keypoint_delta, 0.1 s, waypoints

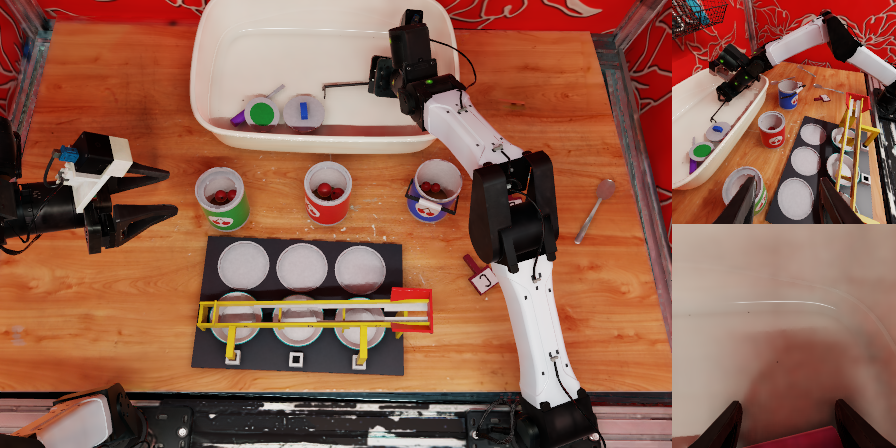R 142 840 656, -6 68 74, 100 10 -1, 66. L -188 585 272, 88 35 31, 33 0 -94, 41. Camera 860, 3 93 37, 100 -3 0

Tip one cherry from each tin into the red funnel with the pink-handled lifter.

R499497502506497502493496502 L501499499498501505500501496
